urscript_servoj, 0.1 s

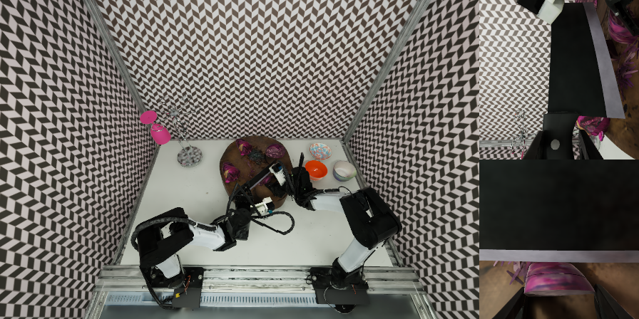R joints 23 98 41 26 -20 -12, 385 -81 90, 60 62 -51, 72 -70 0, 59. L joints -64 94 31 60 -57 86, 291 38 183, 99 -11 -6, -6 -2 -100, 31. Camera -112 46 882, 62 2 -78, 1 -100 -2
servoj([0.3960, 1.7161, 0.7186, 0.4465, -0.3490, -0.2121]) # right
rq_move(96) # right
servoj([-1.1235, 1.6321, 0.5338, 1.0414, -0.9941, 1.4940]) # left
rq_move(171) # left

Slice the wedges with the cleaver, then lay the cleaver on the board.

rq_move(113) # right
servoj([-1.1512, 1.6008, 0.5505, 0.9777, -1.0563, 1.5042]) # left
rq_move(255) # left
